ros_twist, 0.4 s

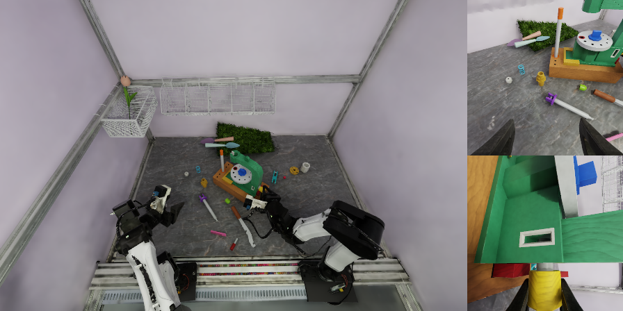R 309 -86 108, 96 17 -24, 27 -21 94, 27. L 222 286 199, 78 -45 -43, -50 -87 1, 64. Camera -113 59 888, 63 -1 -78, -2 -100 0

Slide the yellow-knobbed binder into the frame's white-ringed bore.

right_twist: {linear: {x: -0.001, y: 0.000, z: 0.000}, angular: {x: 0.00, y: 0.00, z: 0.00}}
right_gripper: {position: 0.000}
left_twist: {linear: {x: 0.000, y: 0.000, z: 0.000}, angular: {x: 0.00, y: 0.00, z: 0.00}}
left_gripper: {position: 0.065}
